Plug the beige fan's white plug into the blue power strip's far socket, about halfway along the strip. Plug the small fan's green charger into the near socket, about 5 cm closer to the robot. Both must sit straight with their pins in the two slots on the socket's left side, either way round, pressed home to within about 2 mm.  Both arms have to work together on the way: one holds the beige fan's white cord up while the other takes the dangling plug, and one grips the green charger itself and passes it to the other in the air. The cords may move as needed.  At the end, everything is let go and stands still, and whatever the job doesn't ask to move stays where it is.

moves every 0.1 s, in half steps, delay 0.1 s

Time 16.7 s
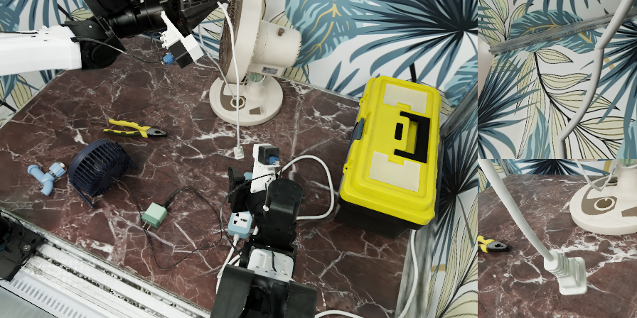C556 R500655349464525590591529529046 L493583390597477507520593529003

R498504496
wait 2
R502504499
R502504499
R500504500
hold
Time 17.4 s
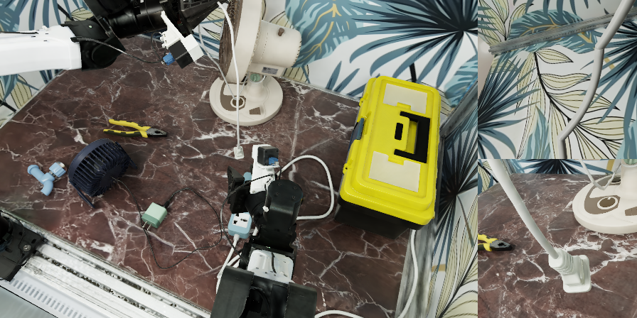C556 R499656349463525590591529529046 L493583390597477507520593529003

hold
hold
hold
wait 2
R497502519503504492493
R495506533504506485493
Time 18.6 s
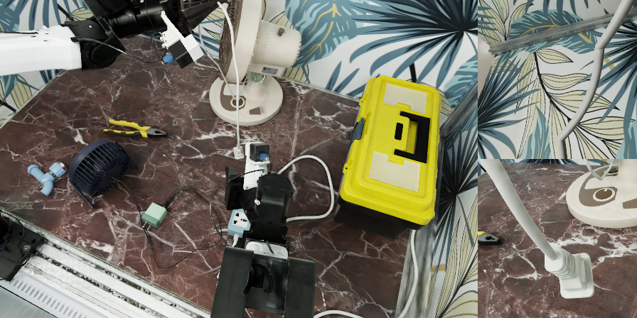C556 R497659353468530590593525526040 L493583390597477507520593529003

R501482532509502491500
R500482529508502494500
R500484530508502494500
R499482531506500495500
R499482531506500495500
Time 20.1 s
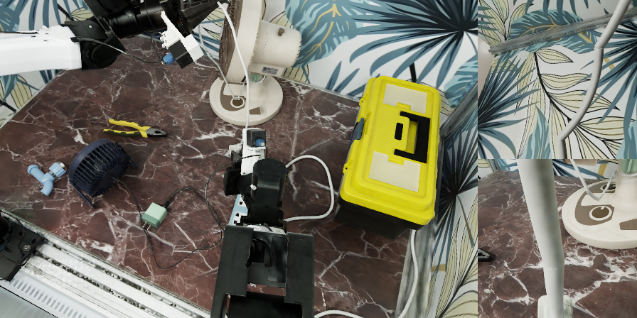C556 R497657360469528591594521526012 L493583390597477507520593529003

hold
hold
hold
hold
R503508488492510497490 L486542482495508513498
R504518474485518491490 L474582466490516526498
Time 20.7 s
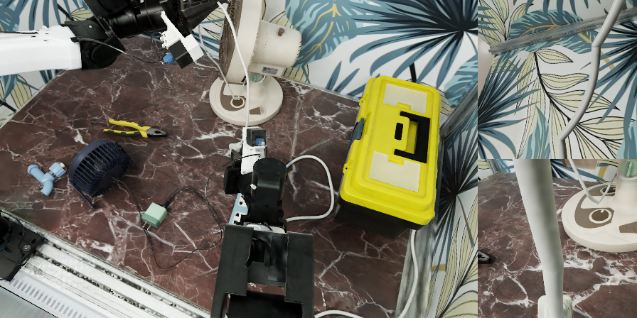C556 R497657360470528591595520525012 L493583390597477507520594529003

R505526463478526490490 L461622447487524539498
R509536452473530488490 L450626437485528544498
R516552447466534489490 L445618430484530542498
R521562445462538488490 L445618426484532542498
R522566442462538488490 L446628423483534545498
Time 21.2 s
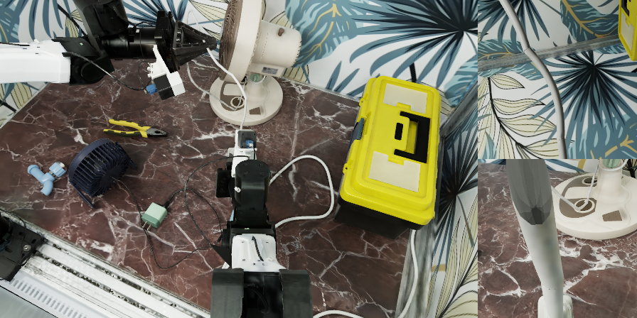C556 R496657355485537592598514510012 L486607382600501496499598518003

R525566438462540488490 L446638423480534548498
R527564438462540488490 L447640421480534548498
R527562438464540488490 L448640418477536547498
R529558437465542485490 L461636412481534541514
R530552439467542486490 L474636408484532538514
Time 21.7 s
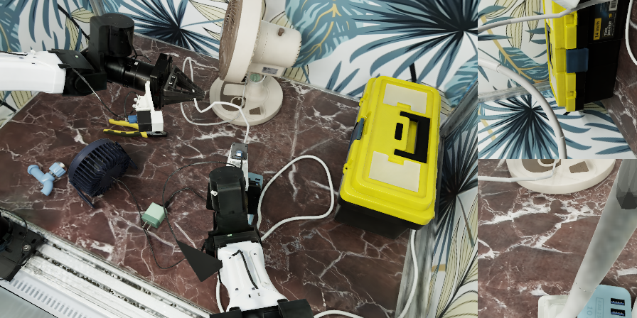C556 R496665347506554584599506489012 L480631372594526479476596511005

R528534455475532489490 L493646405485528535511
R527514473486524493490 L507656398485528535500
R522502486494516496490 L512658400485526535500
R515500489497510499490 L514650408489522534500
R509498491498508501490 L503606437491514524500
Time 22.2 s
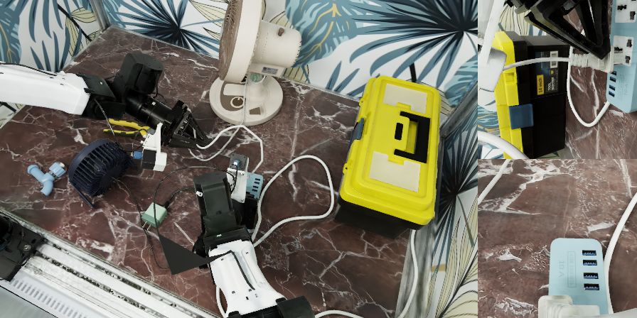C556 R499669342518562577597500477012 L484655356584541463460591511015

R506496493 L492564462494510516500
R505496496 L486528482495504509500
R501498497 L485516487496504506500
L485518487496504506500
L486516489496504506500
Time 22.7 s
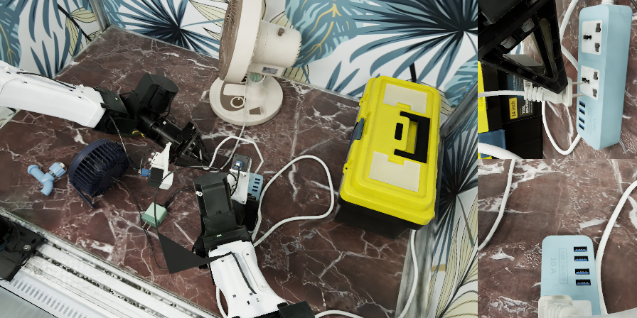C556 R500669341520562576597500474012 L484662352580545461456589511015

L489512490496504506500
L492506492
L493504494
L496502495
L497500497
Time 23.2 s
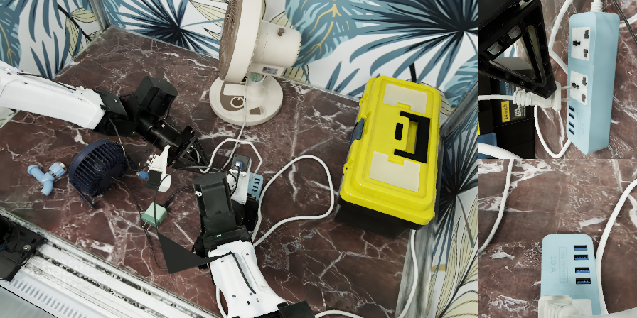C556 R500669341520562576597500474012 L483664352579546460454588510015

L498498496
L499498498
L499496498
hold
hold
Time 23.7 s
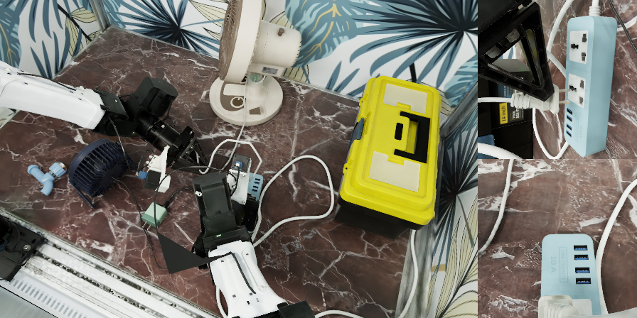C556 R500669341520562576597500474012 L483664351579546459454588510015

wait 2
R500508500498500496490 L501496502500500500500
R500514500496502495490
R500516500496502495490
R502520499496504495490 L503496501
R503518501497504497490 L503496501
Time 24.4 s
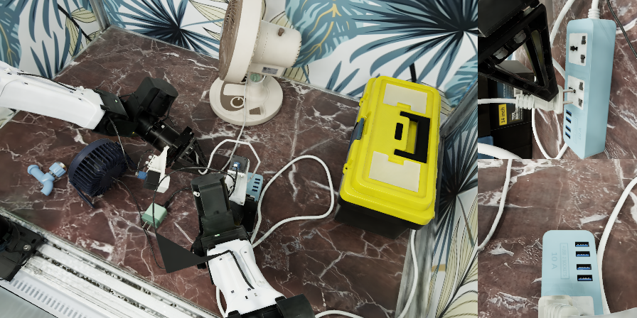C556 R499671341521563575597498474012 L482664351579546459453588510016

R503518501 L503496501
R504520500 L503496501
R504522500 L501496502
R504520498 L501496502
R505520496 L503496501
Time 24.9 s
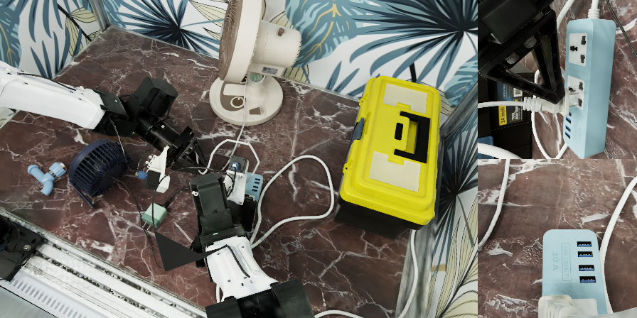C556 R499672342522563575597497474012 L482664351579546459453588510016

R505518491 L503496501
R507520490495502498490 L503496501
R506520489495502498490 L501496502
R506520489495502498490 L503496501
R506518489495502498490 L501496502
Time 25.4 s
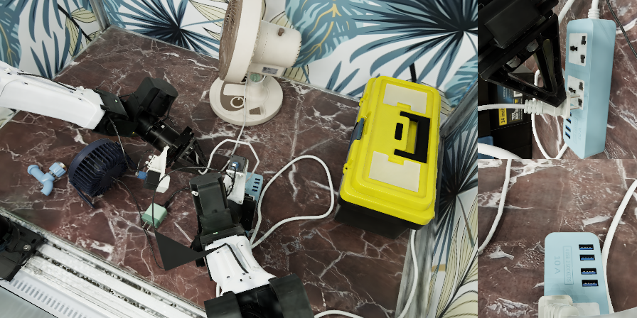C556 R499673342522563575596497474012 L482664351579546459453588510016

R505514491 L501496502
R503506497
hold
hold
hold
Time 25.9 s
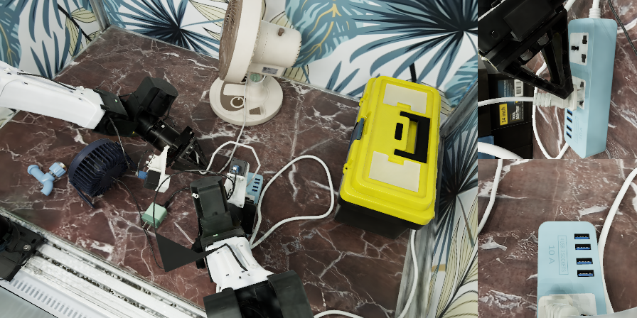C556 R500674341523564574596496473012 L482664351579546459454588510016

hold
R502502499
R502506499
R501508497
R501510497
R500508500
R500510500498500501490
R501512497
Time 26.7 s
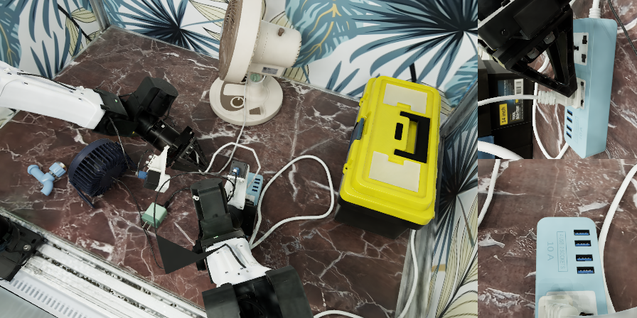C556 R500676341523564574596496473012 L482664351579546459454588510016

R501508497
R500506496
R498508496
R498508496
R500506496
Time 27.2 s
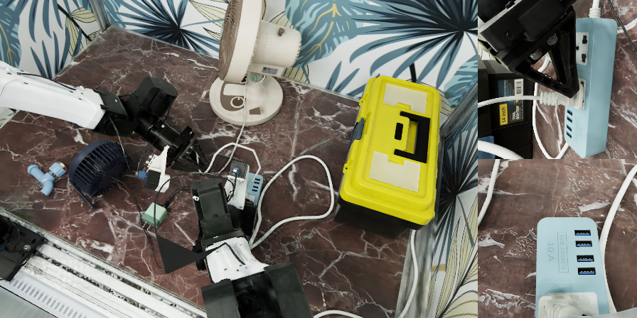C556 R500676341523563574596496473012 L482664351579546459454588510016

R500506496
R498506496
R498506495
R498506495
R498506496
R498506496
R498506496
R498506496
R498506496
R498504496
R500504496
R500504496
R500504496
R500504496
R501504497
R501504497
R501504497
R501504497
R501504497
R499504498
R499510492496498500490
R499516487493496499490
R499522483490496498490
R500528480488496499490
R498532477487496499490
R499538472484496498490
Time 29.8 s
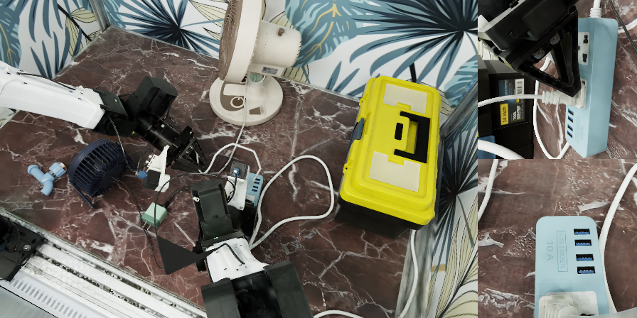C556 R500677341523563574596497473012 L482663351579546459454588510016

R499544468479494498490
R502550464478494499490
R500556461475494498490
R497562455471492498490
R498566451469492499490
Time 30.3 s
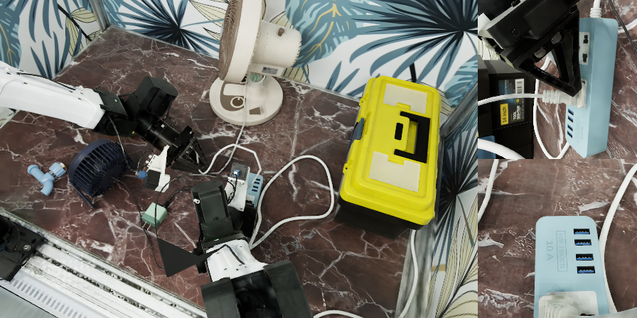C556 R500677341523563574596497472012 L482663351579546459454588510016

R501570447466492498490
R500566450469492499490
R500570445466492498490
R499572444466490498490
R498572442464490498490
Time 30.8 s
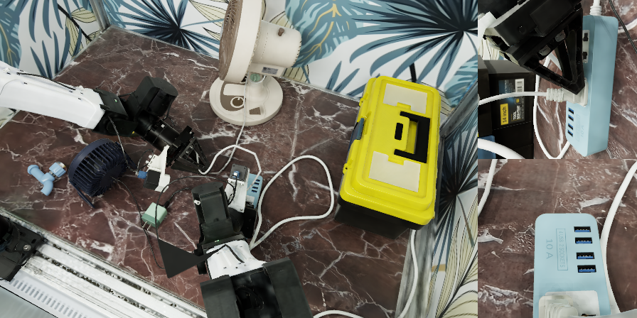C556 R500678341523563574596497473012 L482663351579546459454588510016

R498572442464492498490
R498572442464492498490
R498572442464492498490
R501572443464492498490
R501572443462492499490
R500572441462492499490
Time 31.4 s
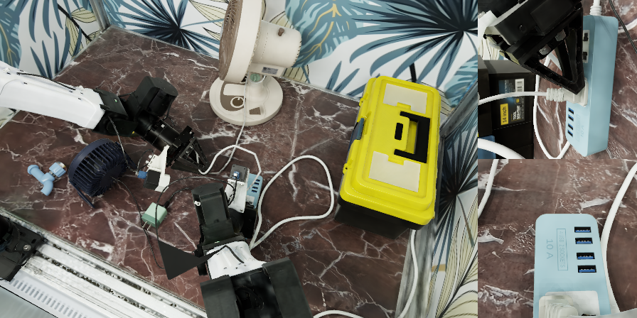C556 R500678341522562575596497474012 L482663351579546459454588510016

R498572442462492499490
R496572443462492499490
R498572442462492499490
R498572442462492499490
R499550459473494499490 L500500500500500500534
R498528477482496499490 L500502500500500500534
R499506494491500500490 L500500500500500500518
R500490509499502498490
R499492507499502498524
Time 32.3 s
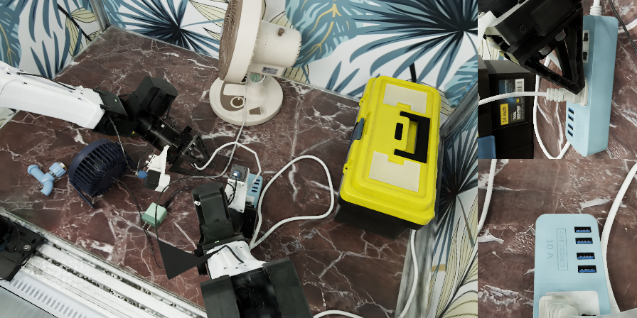C556 R500678341523563574596496474012 L482663351579546459454588510049

R499494507500502500524
R501494508500502500519
R500484515507502501500
R499480518509502500500
R498480516509502500500
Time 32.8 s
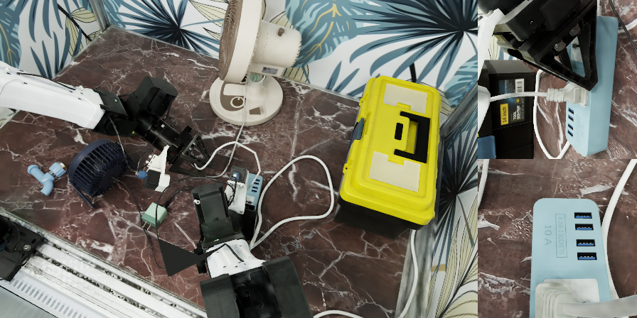C556 R500680339522566572597495474034 L482663351579546459454588510049

R492464497509502500500 L485488507489476516500
R487446475509502500500 L469476514481452530500
R489424461507502501500 L454468519472430545500
R501410458507502501500 L447474519467420554500
R524402461498496501507 L446500511459414556500
R534392467489488500507 L441526505454408553500
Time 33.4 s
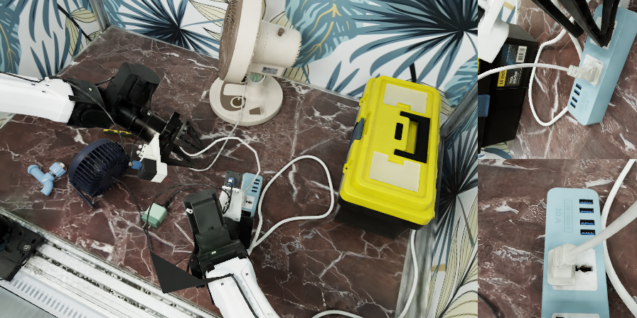C556 R497671330517568571598497479036 L477652353581555479442579481049

R535382471484478503509 L440544494450402540505
R534384467479468503506 L441548487450398526505
R529392461476460504508 L446546482452394515506
R523392459476454504506 L458532488456390504500
R506420473486460502500 L464522492460386498505
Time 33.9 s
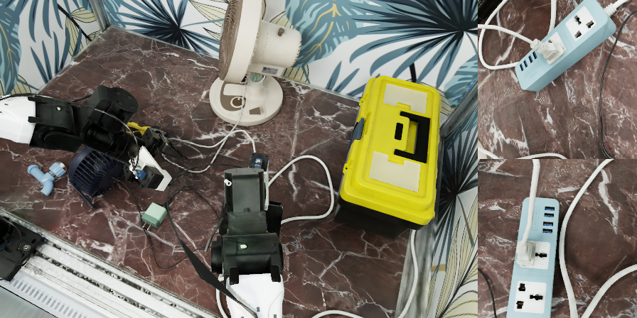C556 R509649323508578562599500487049 L466658344574568502452554431057

R488448488496466500500 L465518496463384495500
R479480498499474498500 L462518497463382495505
R490478507505486498500 L455522498463380495500
R499468518514492496500 L446526498463380497505
R502462525517496494500 L442526497464380498500
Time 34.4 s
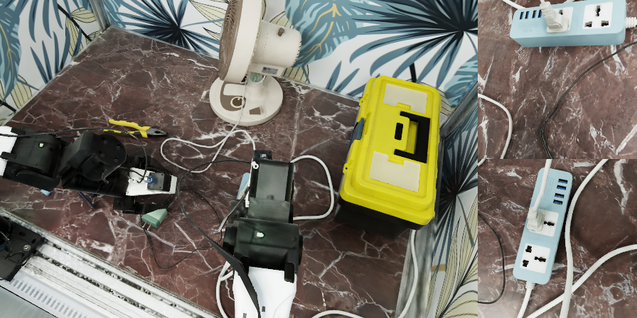C556 R507648319498584554600502500049 L460661335565572526504531405065

R504462524517498494500 L444522497467380499505
R506468524516500497500 L445526494467382499500
R506480517512502497500 L437534491469382503505
R504490509506502499500 L430538490470384507500
R502496505 L428534486472384506505
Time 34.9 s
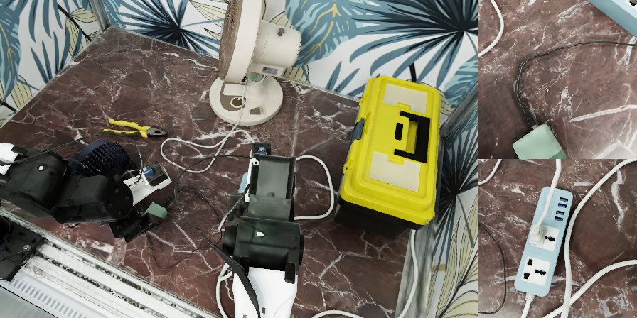C556 R507644322498580559600501502049 L454664327542582539562505421072

R503498501 L427532484473386508500
L437526497486416508500
L451520509498448510500
L461518515505472511500
L473514514509486511500
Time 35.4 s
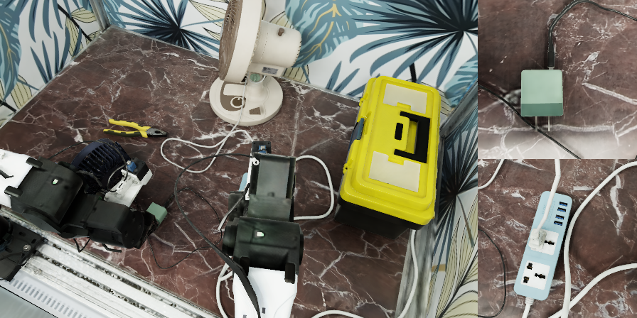C556 R507644322499580560600501502049 L447666324524588540590495458075

L482512513509494511500
L485512511511498510500
L489510509510500509500
L493504510509500505500
L498500510508500503500
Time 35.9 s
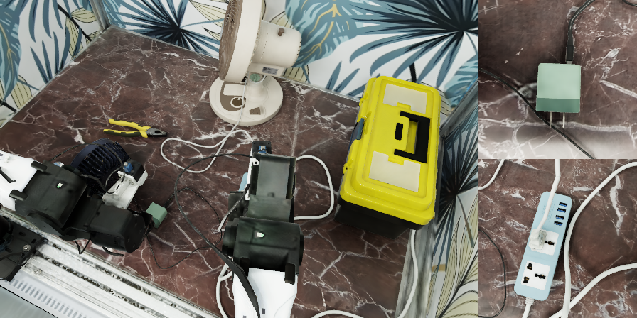C556 R507644322499580560600501501049 L445668324519589542592499460075

L500498509
L501498506
hold
hold
hold
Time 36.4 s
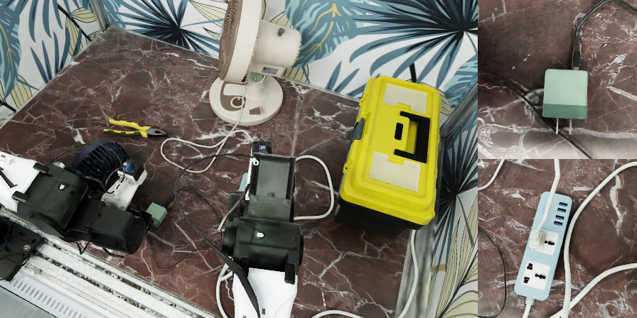C556 R507644322499580560600501501049 L445668325518587545592501461075

hold
L507520510500502500493
L513542520499504498493
L520562526499506498489
L519574533498506501493
L519554522497506499500
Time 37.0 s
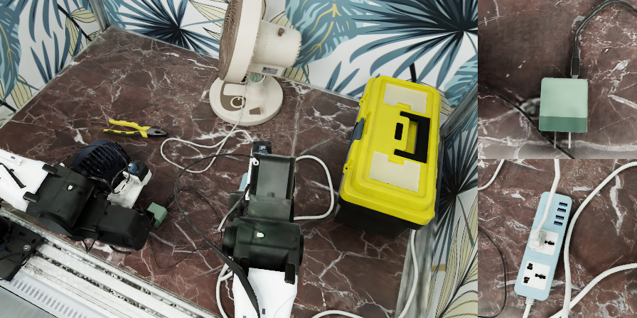C556 R507644322499580560600501501049 L446674329518587545591502460062

L521546517497506497500
L521540513496506495500
L514542511497506497500
L508542512
L507536510
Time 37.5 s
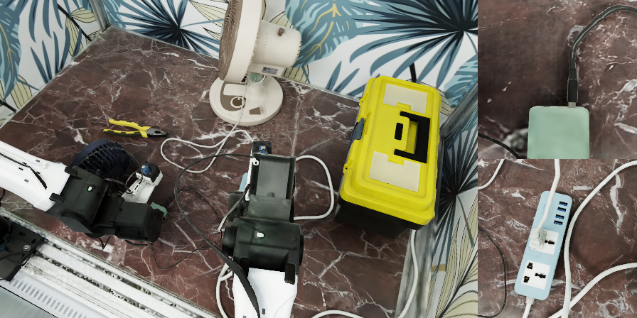C556 R507644322499580560600501501049 L449680332520587546591501458062

L509532509
L504526505
L502526504
L500528504
L499532507
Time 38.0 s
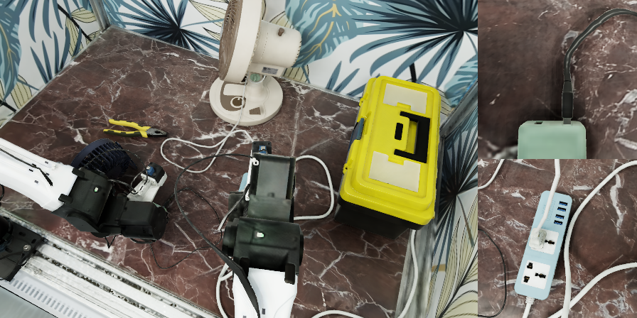C556 R507644322499580560600501501049 L451683334522586546590500457062

L497534508
L497528503
L496522500
L497518497
L495516498495500502460
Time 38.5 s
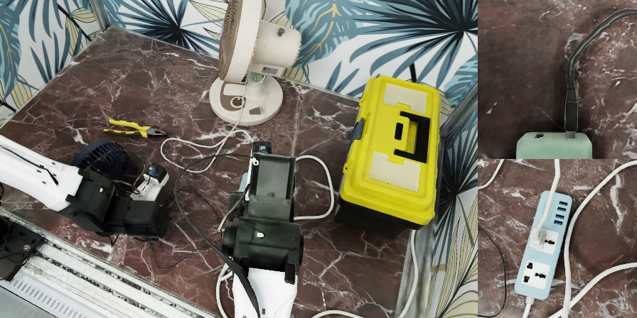C556 R507644322499580560600501501049 L451685335521586546590501457062

L495516498495500502460
L495516498495500502460
L495516498495500502461
L493516499495500502461
L490516498495500502461
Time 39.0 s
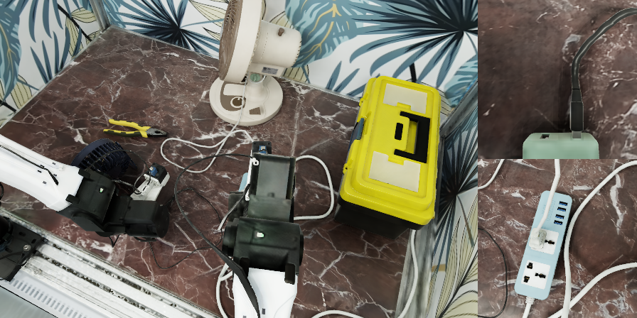C556 R507644322499580560600501501049 L452685335522586546590500457040

L490514498
L490514498
L490514498495500504490
L490514498
L490514498
L490514498
L490514498
L490514498
R491494509497494508500 L494472501
R482490514494490516500 L497430503
R475482522491486524500 L509404505503510497490
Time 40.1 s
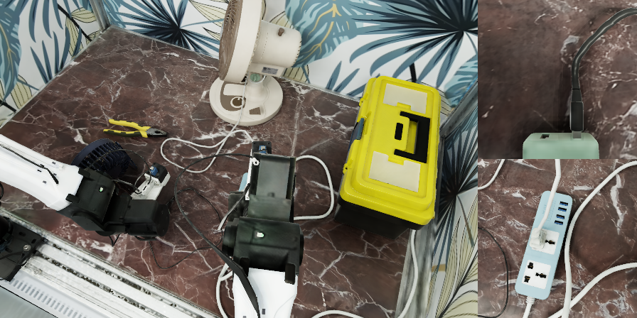C556 R507642322497580560600503502050 L451685336520587544590502457040

R469486523488482527500 L523382507512522488490
R462488519487480530500 L533388509525540478490
R459486516488478532500 L542400512534550474490
R456482515491478533500 L547414516543558470490
R457480517491478535500 L554416518546560466490
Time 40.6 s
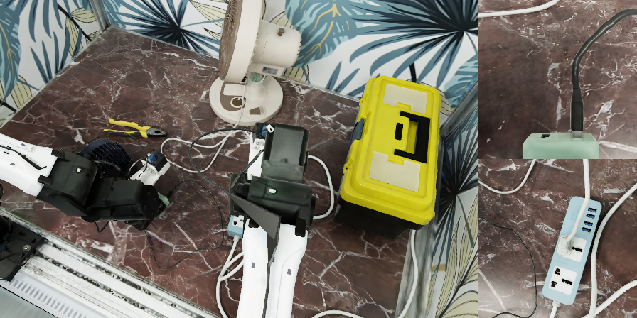C556 R503640328479583552598519508050 L454672337535582545578501438040

R456484515489478535500 L565408517547562459490
R458484514488478536500 L575398515548564455490
R456482513487478534500 L578390518548562450490
R456482513488478536500 L582386512545564449490
R455480511488478536500 L581382505544568447490
